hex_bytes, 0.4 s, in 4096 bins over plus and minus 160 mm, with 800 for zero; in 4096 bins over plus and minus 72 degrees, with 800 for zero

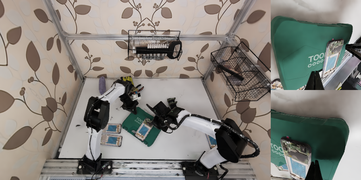R 128 820 367, -30 94 17, 79 34 -50, 0. L -6 790 449, 46 83 -30, 72 -55 -42, 0. Camera 899, 0 77 63, 100 1 0

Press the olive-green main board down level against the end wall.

81882485084180C820FFF801A38A508037A187AFFF
